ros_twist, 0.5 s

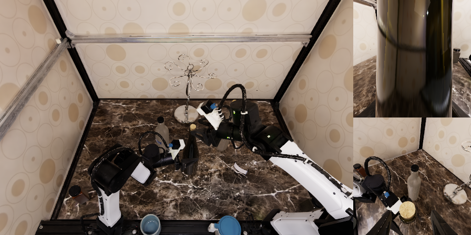R 280 -19 347, 45 78 -44, 87 -50 0, 55. L 285 -13 154, 25 -97 1, -97 -25 -1, 69. Camera -127 54 899, 63 0 -77, 1 -100 0

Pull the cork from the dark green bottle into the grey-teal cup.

right_twist: {linear: {x: 0.001, y: 0.002, z: -0.001}, angular: {x: 0.00, y: 0.01, z: 0.00}}
right_gripper: {position: 0.054}
left_twist: {linear: {x: -0.001, y: -0.001, z: 0.002}, angular: {x: 0.00, y: 0.00, z: 0.00}}
left_gripper: {position: 0.029}
